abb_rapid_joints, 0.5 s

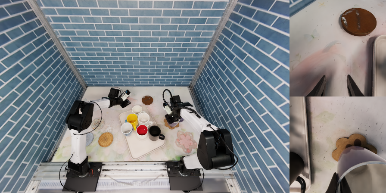R joints 8 87 59 -51 -4 -19, 298 -254 97, 19 10 -98, 45 -89 -1, 6. L joints -15 128 84 -4 26 25, 506 79 47, 45 -59 -67, -79 -62 1, 36. Camera -56 -60 801, 64 -1 -77, -1 -100 1
T_ROB_R: MoveAbsJ [8.4,86.8,59.4,-50.6,-4.3,-18.7], vmax, fine, tool0;
T_ROB_R: g_MoveTo 5.7;
T_ROB_L: MoveAbsJ [-15.0,127.9,83.8,-3.9,26.4,24.8], vmax, fine, tool0;
T_ROB_L: g_MoveTo 35.5;

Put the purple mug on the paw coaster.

T_ROB_R: MoveAbsJ [8.2,88.3,56.7,-45.5,-4.2,-18.9], vmax, fine, tool0;
T_ROB_R: g_MoveTo 0.0;
T_ROB_L: MoveAbsJ [-15.3,118.8,86.0,-30.8,26.3,33.9], vmax, fine, tool0;
T_ROB_L: g_MoveTo 35.2;
